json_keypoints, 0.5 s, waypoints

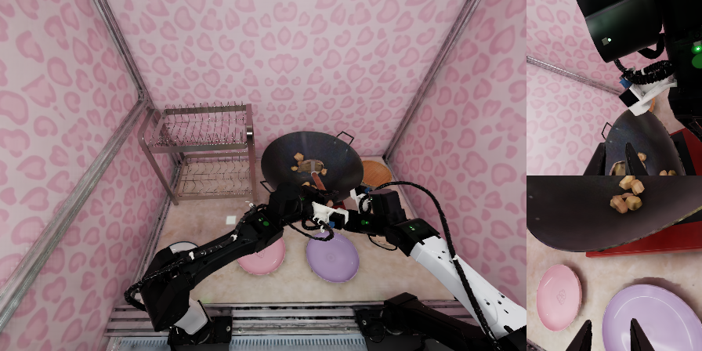R 277 -179 194, 55 44 -71, 8 -87 -48, 30. L 276 -123 339, 40 -91 -11, -44 -9 -89, 18. Camera -96 80 871, 66 0 -75, -3 -100 -3
{"right": {"points": [211.4, -232.1, 279.4, 275.5, -157.5, 206.3, 279.5, -201.0, 182.4]}, "left": {"points": [228.2, -13.2, 351.6, 267.2, -124.3, 321.8, 284.0, -121.0, 356.0]}}

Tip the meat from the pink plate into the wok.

{"right": {"points": [217.0, -282.2, 299.1, 282.0, -198.8, 236.7, 298.6, -242.7, 216.4]}, "left": {"points": [151.8, -13.8, 362.4, 197.1, -122.9, 339.0, 207.6, -120.3, 355.8]}}
